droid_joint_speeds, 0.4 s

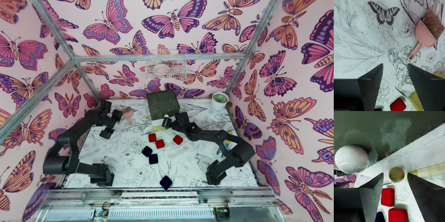R joints 33 88 35 23 -12 47, 324 -49 111, 60 64 -49, 16 -69 -71, 43. L joints -1 82 56 -45 1 -68, 307 298 107, 32 -1 -95, 87 -38 30, 45. Camera -133 -50 799, 63 0 -77, -1 -100 -1

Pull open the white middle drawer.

[0.00, 0.05, 0.03, 0.02, 0.00, 0.00, 1.00, 0.00, 0.00, 0.00, 0.00, 0.00, 0.00, 0.48]
